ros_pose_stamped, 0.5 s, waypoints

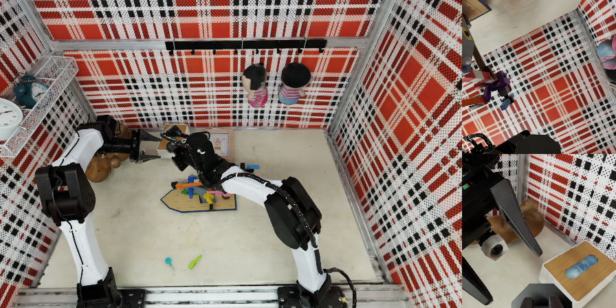R 428 132 253, 66 72 -22, 75 -65 13, 12. L 448 197 219, 15 -94 -31, 90 0 44, 58. Camera -133 -64 879, 64 0 -77, -1 -100 -1
right_pose: {position: {x: 0.4277, y: 0.1316, z: 0.2535}, orientation: {x: -0.694, y: -0.362, z: -0.585, w: 0.212}}
right_gripper: {position: 0.0120}
left_pose: {position: {x: 0.4481, y: 0.1972, z: 0.2187}, orientation: {x: 0.657, y: 0.472, z: -0.265, w: 0.524}}
left_gripper: {position: 0.0584}

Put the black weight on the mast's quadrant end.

right_pose: {position: {x: 0.4419, y: 0.1459, z: 0.2273}, orientation: {x: -0.703, y: -0.347, z: -0.580, w: 0.220}}
right_gripper: {position: 0.0000}
left_pose: {position: {x: 0.4480, y: 0.1972, z: 0.2187}, orientation: {x: 0.658, y: 0.471, z: -0.265, w: 0.525}}
